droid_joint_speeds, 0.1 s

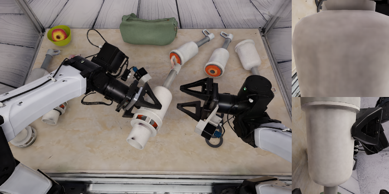R joints 10 78 25 43 -71 -91, 261 -100 202, 17 98 -5, 16 2 99, 83. L joints -30 98 72 -45 65 -29, 225 -3 193, -34 -85 -41, -1 -43 90, 71. Camera 5 1 695, 47 2 -88, 1 -100 -1

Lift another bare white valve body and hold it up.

[0.07, -0.99, -0.43, -0.91, 1.13, 0.85, 0.09, 0.28, -0.16, 0.09, 0.17, -0.52, -0.88, 0.37]
